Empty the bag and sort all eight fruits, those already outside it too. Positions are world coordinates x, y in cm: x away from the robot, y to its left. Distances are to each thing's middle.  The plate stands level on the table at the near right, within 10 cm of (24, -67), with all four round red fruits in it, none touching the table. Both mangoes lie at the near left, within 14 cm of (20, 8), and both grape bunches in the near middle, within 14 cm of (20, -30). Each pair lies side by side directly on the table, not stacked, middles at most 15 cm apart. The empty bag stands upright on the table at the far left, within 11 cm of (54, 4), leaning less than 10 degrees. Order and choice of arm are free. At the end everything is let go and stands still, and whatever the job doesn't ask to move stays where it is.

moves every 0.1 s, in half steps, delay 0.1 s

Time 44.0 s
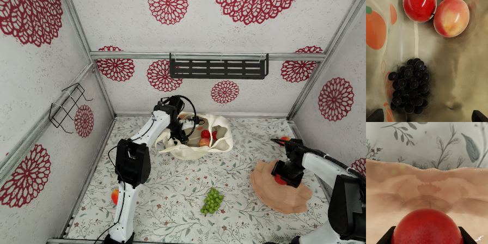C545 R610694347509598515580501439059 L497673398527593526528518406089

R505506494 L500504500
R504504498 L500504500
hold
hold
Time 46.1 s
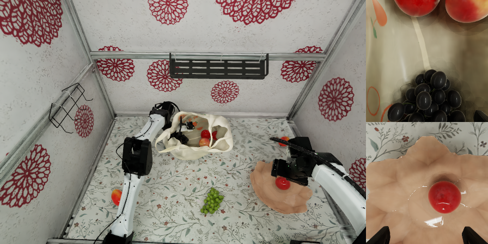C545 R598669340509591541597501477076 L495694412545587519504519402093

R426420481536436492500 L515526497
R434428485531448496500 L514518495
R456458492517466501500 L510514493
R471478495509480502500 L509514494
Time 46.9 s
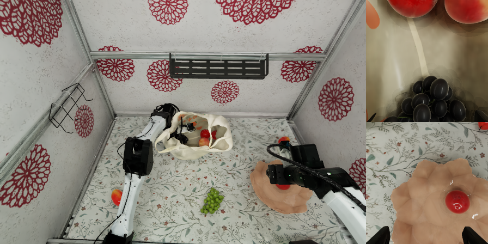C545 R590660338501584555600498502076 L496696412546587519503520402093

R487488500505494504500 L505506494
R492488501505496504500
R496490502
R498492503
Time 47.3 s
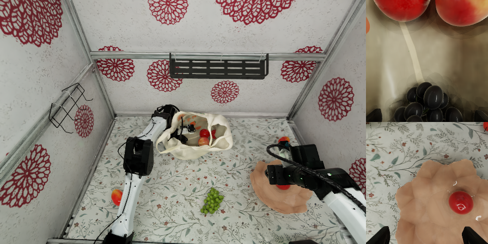C545 R589659338498583555600499504076 L497697412546587518503519402093

R500494503
R502496504
R502496504
R502496504
R500496503
R500496503
R500496503
R500496503
R500496503
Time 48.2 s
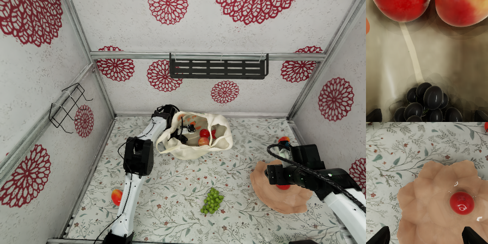C545 R588659338498583556600500505076 L497697412546587518502519402093

hold
hold
hold
hold
L499498502502498501460
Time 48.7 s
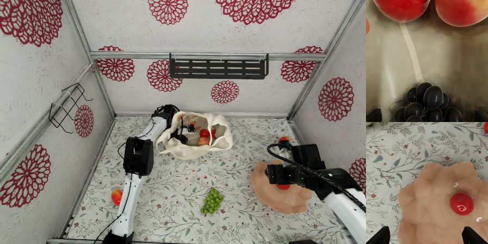C545 R588658338498583556600500505076 L497697412546587518502519402084

L499498502502498501460
L498500496499498502460
L498498496499498502460
L498498496499498502460
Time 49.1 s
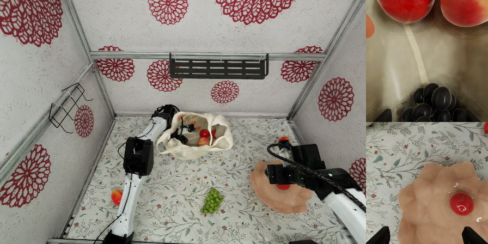C545 R588658338498583556600500505076 L497697413547586519502521402072

L498498496499500502460
L498486496
L498474496
L508450486
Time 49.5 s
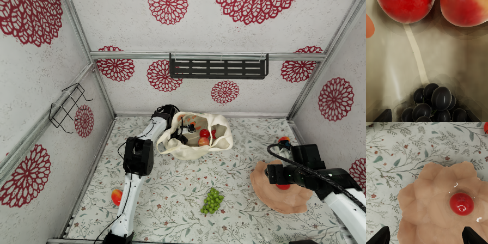C545 R588658338498583556600500505076 L497697412547586519502520402072

L517430478
L527416475
L534404475508498499490
L520422490510496497490
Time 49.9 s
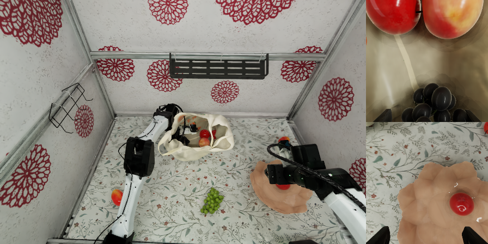C545 R588658338498583556600500505076 L502689405546587514500516401072

L506448505508494499490
L496474515507494500490
L489484517507494500490
L490484520508496499490
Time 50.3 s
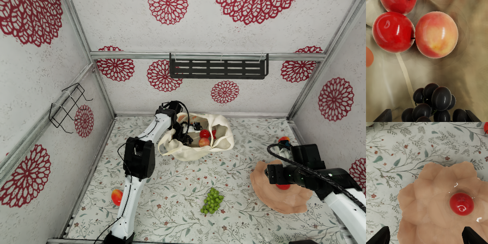C545 R588658338498583556600500505076 L504686403546588514501516401072

L491482521510496500490
L491482518508496499490
L492484517507496500490
L495482516507498498490
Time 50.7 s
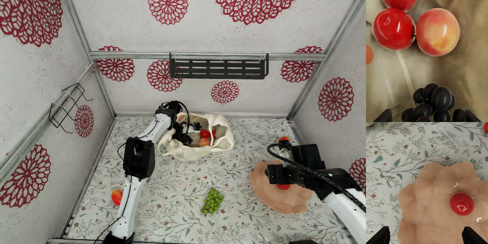C545 R588658338498583556600500505076 L503687404546588515502516401072

L499484512506500499490
L503484510506500499490
L505490504
L503498500
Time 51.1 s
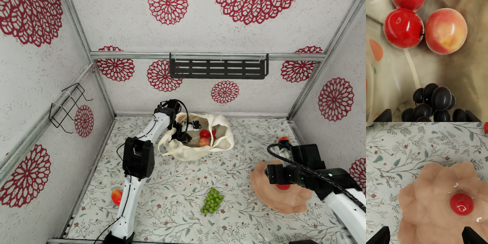C545 R588658338498583556600500505076 L502685406546587518503519402072

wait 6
L516480479499492502490
L530460460498482503490
L553428430497468508490
L575408411498458509490
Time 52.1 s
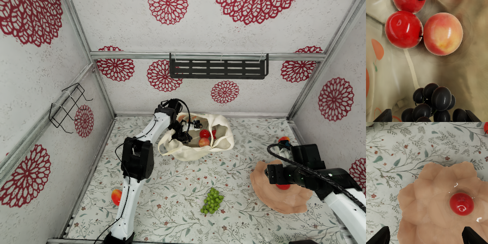C545 R588658338498583556600500505076 L505679401542588520508518402072

L580398402502452507490
L572402402505448506490
L543440394504436505490
L523474384502426504490
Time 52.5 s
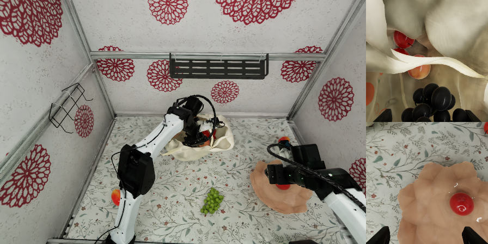C545 R588658338498583556600500505076 L522657382538587533525525406072

L485546381493420500490
L467588392492418494490
R476492515 L455618400496422492490
R453484529503502500500 L455622410503426490490
